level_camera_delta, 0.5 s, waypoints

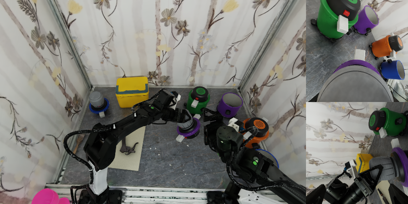R 216 587 379, -15 28 95, 18 95 -25, 98. L 142 718 478, 74 64 21, 65 -61 -46, 88. Camera 920, -1 77 63, 100 1 0

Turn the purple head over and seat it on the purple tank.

R500500500500500500501 L506456528461503440482
